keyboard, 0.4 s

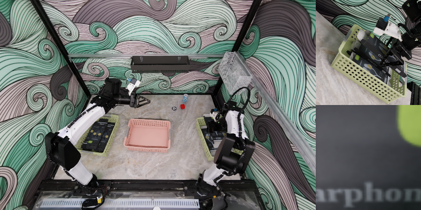R 344 752 427, -11 98 15, 99 9 9, 70. L -69 542 497, 95 27 16, 30 -60 -74, 89. Camera 883, 0 76 65, 100 1 0

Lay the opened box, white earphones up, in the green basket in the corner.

R> d1 r2 w2 i1 x4 L> r1 w1
